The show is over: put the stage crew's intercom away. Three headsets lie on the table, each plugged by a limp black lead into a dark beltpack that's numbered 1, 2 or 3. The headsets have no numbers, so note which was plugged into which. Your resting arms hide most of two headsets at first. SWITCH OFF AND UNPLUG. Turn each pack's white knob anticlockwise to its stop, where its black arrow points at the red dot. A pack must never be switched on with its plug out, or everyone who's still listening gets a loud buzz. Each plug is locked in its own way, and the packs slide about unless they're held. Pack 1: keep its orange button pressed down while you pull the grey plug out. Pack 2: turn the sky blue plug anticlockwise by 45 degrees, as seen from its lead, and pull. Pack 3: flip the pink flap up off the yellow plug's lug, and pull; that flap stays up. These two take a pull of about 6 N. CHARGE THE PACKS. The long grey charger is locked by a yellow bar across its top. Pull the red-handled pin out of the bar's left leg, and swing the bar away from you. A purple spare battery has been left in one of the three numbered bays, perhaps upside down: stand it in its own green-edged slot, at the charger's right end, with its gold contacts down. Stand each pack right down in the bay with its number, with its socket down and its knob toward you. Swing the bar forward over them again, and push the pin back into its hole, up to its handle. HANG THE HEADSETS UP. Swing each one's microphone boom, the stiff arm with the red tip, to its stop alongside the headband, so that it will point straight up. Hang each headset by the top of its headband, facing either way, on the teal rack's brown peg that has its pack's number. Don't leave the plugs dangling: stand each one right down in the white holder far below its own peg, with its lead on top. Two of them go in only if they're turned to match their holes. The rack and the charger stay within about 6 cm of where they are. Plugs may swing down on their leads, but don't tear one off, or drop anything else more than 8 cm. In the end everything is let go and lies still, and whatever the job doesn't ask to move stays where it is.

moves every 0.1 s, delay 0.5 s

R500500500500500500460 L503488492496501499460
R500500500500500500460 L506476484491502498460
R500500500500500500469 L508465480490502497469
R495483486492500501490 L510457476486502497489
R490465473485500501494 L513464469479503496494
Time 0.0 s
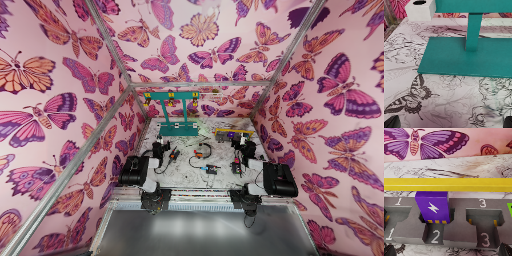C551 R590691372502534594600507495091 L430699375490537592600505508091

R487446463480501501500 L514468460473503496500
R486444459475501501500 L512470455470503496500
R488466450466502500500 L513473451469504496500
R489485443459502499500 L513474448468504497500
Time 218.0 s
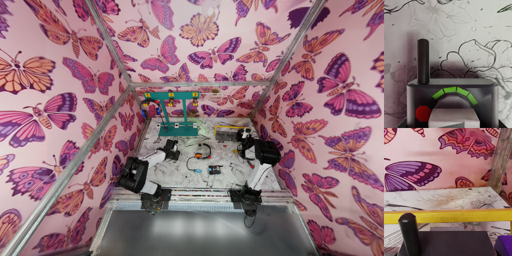C551 R606695395516511598599499484064 L456715350512592537595501468064

R494519497493498502490 L518459501502506499490
R494519497493498502490 L521460500503507499490
R494519497493498502490 L525462498502508499490
R494519497493498502490 L532459498502510499490
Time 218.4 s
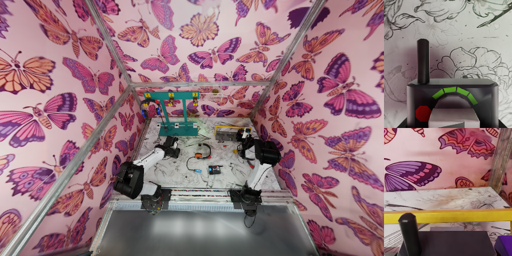C551 R606695395516511598599499484064 L459704350514592537593501464064

R494519497493498502490 L525465501503508499490
R494519497493498502490 L527473501502508499490
R494519497493498502490 L532481498500509500490
R494519497493498502490 L541480499500511500490
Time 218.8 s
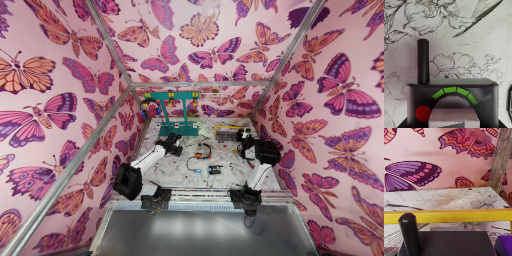C551 R606695395516511598599499484064 L468693350517592536590501455064

R494519497493498502490 L533480502502509499490
R494519497493498502490 L533481503502508498490
R494519497493498502490 L536484501502509499490
R494519497493498502490 L545484501502511499490
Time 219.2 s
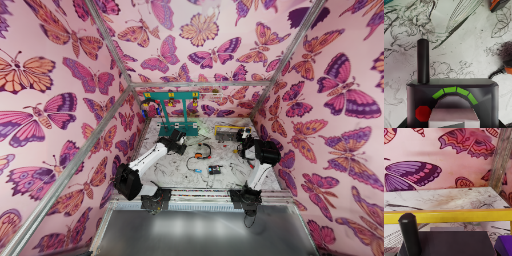C551 R606695395516511598599499484064 L475687349520592535586501449064

R494519497493498502490 L537485501503509498490
R494519497493498502490 L535486502503508498490
R494519497493498502490 L538487502502509498490
R494519497493498502490 L547487502502511497490
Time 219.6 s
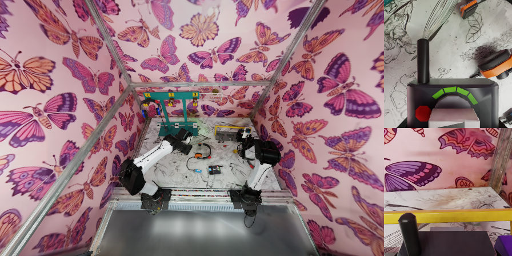C551 R606695395516511598599499484064 L486684348523592532580501440064

R494519497493498502490 L539488501502509497490
R494519496491496502490 L538489500502508497490
R494519494489495503490 L540489500502508497490
R493518492487494503490 L549489501503509497490
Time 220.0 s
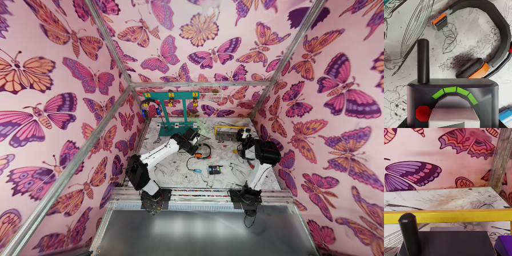C551 R606695395516511598599499484064 L497683347526592529574501433064

R493518492487495504490 L539490500502507497490
R493521490488495504490 L537491500502507497490
R493523489489496504490 L538492500502506497490
R493525488489496504490 L547493500502507497490
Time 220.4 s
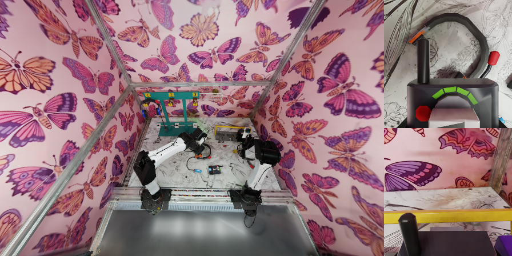C551 R606695395515511598599498485064 L509683347528592527568501427064

R493525488489496503490 L539494499502507497490
R492526488489499503490 L537497498501506497490
R492527488489501503490 L537499499501506498490
R491528487489503503490 L546500500502507497490
